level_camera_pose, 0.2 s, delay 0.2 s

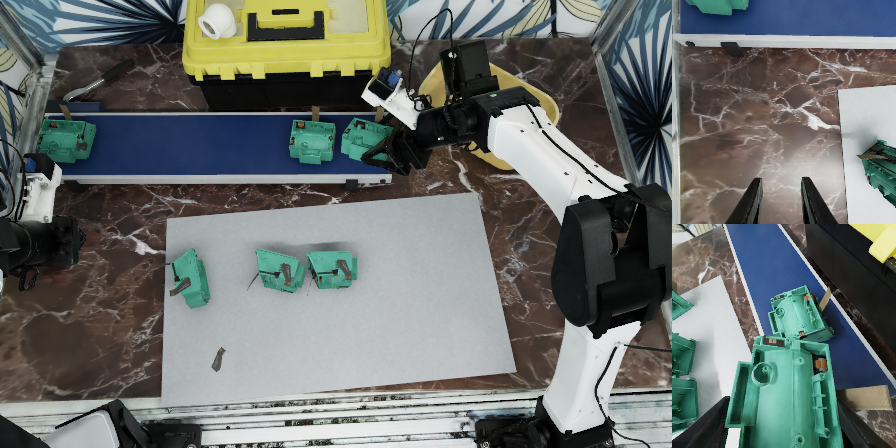R 67 731 452, -75 64 17, 36 17 92, 70. L -391 728 286, 1 91 42, 100 -1 1, 31. Camera 871, 0 92 39, 100 0 0
R517683363425564517536517592070 L402682322501591542600499501031

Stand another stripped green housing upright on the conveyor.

R515688370421559519513486598057
